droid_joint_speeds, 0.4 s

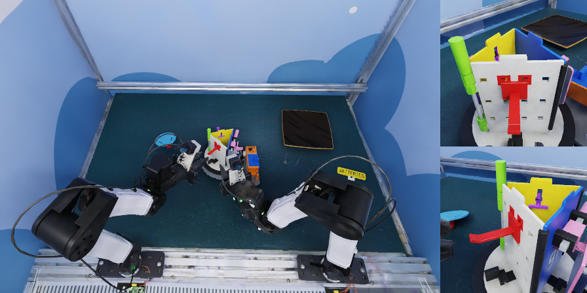R joints 62 107 32 63 36 7, 297 17 118, 90 40 -17, 40 -92 -1, 30. L joints -26 84 19 50 15 7, 322 101 134, 72 -64 -25, -67 -74 -4, 24. Camera -123 27 847, 57 2 -82, 2 -100 0

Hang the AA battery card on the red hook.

[0.00, 0.00, 0.00, 0.00, 0.00, 0.00, 0.68, 0.13, -0.42, 0.37, -1.38, -0.08, -0.04, 0.57]
